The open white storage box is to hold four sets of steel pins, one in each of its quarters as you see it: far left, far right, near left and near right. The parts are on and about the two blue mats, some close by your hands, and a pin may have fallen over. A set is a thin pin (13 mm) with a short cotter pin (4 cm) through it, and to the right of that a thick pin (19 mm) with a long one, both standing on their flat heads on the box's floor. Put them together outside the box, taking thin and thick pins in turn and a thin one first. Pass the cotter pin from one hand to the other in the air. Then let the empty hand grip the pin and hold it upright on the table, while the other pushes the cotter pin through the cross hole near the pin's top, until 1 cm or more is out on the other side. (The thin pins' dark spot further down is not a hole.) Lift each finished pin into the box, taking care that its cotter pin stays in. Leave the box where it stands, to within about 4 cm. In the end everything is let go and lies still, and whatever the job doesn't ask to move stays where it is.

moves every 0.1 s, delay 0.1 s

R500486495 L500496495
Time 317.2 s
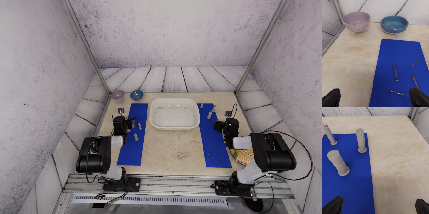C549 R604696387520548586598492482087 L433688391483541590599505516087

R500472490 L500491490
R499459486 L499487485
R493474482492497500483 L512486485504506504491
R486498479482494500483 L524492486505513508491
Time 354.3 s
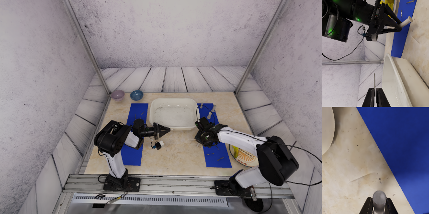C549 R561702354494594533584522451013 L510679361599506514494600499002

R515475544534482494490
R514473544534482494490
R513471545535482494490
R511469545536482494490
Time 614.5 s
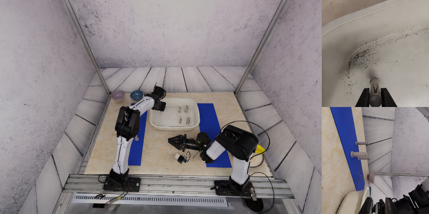C549 R507681344402503521497400501014 L496697420518587546594498466013

L500494511501494503490
L500491510503495502490
L500489509504496502490
L501487509505496502490
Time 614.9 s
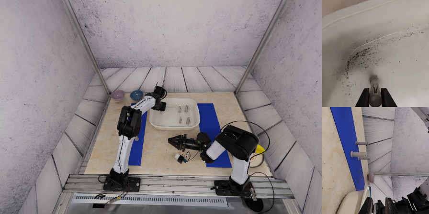C549 R507681344402503521497400501014 L495700421516589542595498469013

L501486510506497502490
L501486511506497501490
L501485512506497501490
L501486511506497501490
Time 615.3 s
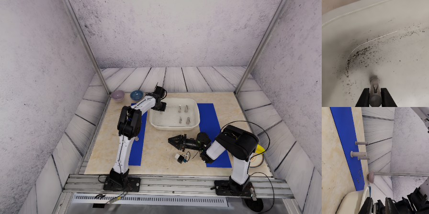C549 R507681344402503521497400501014 L495699421515589542595499470013

L501490508505498501490
L500496504
L500498502
L500499502
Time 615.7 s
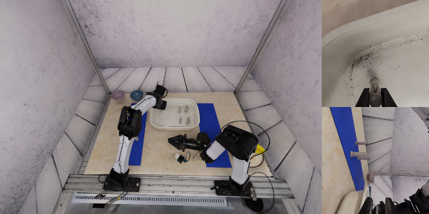C549 R507681344402503521497400501014 L496697423513588546596501472013

hold
hold
hold
hold
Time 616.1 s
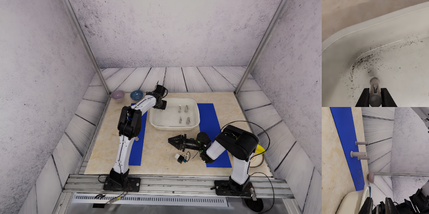C549 R507681344402503521497400501014 L496696424513587547596501472013

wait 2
L499505499
L500510498
L499513498
L499513498
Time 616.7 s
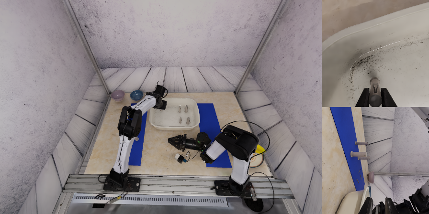C549 R507681344402503521497400501014 L496697424513587548596501472013

L500511499
L500510500
L500510499
L500510499
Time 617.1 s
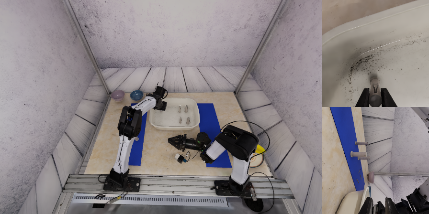C549 R507681344402503521497400501014 L496699424513587548596501472013

L499509498498500500516
L499509498498500500516
L499509497498500500514
L499510496
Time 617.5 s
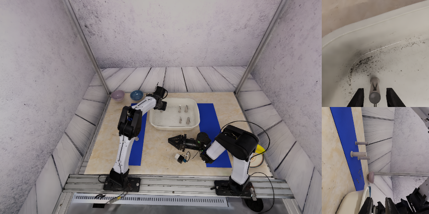C549 R507681344402503521497400501014 L496699424514586549596501472027

L498510496497500501500
L499508497
L499498497
L499488497
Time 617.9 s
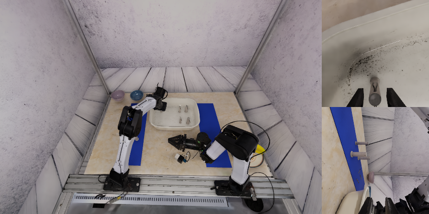C549 R507681344402503521497400501014 L496701424513587548596501472028

L500471498
L501455501
L489451497498498499500
L475457489494495500500
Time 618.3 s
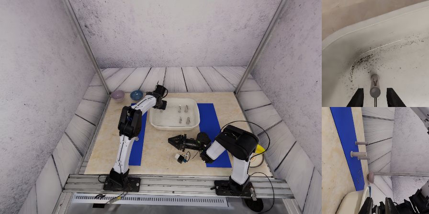C549 R507681344402503521497400501014 L496695424513587547596501472028

L467466481490494500500
L457467480489492500500
L455463481490491499500
L459462481492492499500
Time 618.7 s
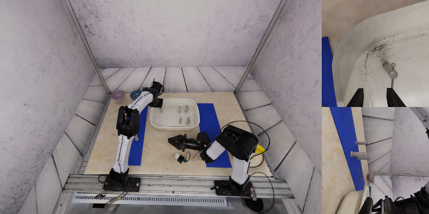C549 R507681344402503521497400501014 L486692421508592538598501478028

L460468481492492499494
L460476481491492499494
L462481483492492499500
L460488486491492499500
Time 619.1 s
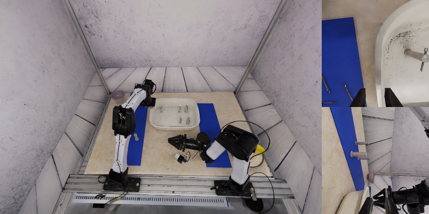C549 R507681344402503521497400501014 L473690417504596528599500487023

L461494487491492499500
L464498489491492499500
L465507489490492499500
L465515490488492499500
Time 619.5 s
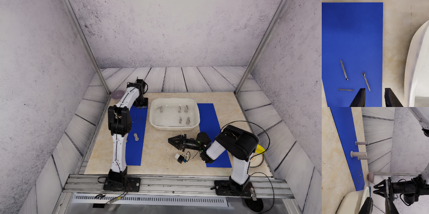C549 R507681344402503521497400501014 L460690415501598520600499497023

L468518490487493499500
L469519490487492500500
L472515490488493500500
L476511490489493500500
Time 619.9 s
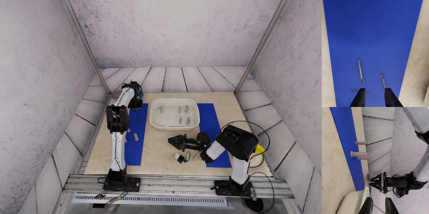C549 R507681344402503521497400501014 L450698414500600509600500507023

L479508491490494499500
L487508493492496499500
L493507494494498499500
L499507495496499499500
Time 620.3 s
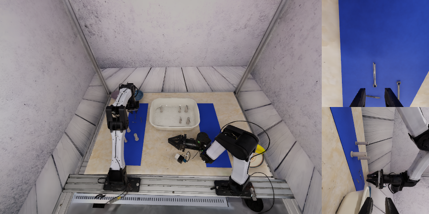C549 R507681344402503521497400501014 L443703414499600502599501512023

L501505497
L501502498
L501504499
L501505500
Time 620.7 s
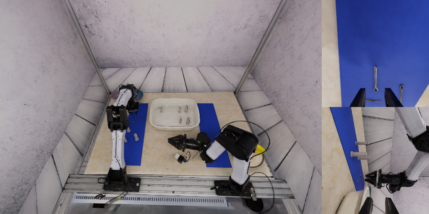C549 R507681344402503521497400501014 L443705414499600501599501513023

L501506501
L501504501
hold
L501497500
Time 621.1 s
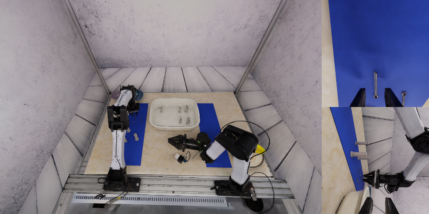C549 R507681344402503521497400501014 L443708414499600499599501513023

L501496500
L501496499
L501496499
L500497497
